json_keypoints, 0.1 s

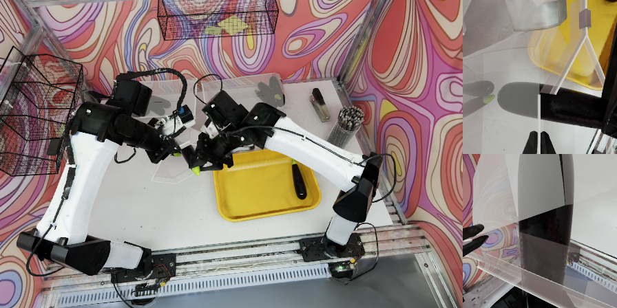R 204 91 275, -10 71 -69, -9 -70 -71, 26. L 253 143 294, 20 -44 -87, -90 -44 1, 1. Camera -114 14 865, 50 -3 -86, -10 -99 -3
{"right": {"points": [215.9, 5.4, 358.2, 205.9, 107.2, 291.4, 201.8, 75.2, 258.9]}, "left": {"points": [228.9, 195.6, 399.3, 243.7, 138.1, 294.5, 262.8, 147.3, 294.3]}}

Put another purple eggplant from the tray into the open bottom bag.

{"right": {"points": [215.9, 5.4, 359.4, 207.0, 115.5, 300.6, 200.6, 65.5, 250.7]}, "left": {"points": [228.8, 195.6, 399.3, 244.3, 138.4, 294.5, 262.3, 147.1, 294.3]}}
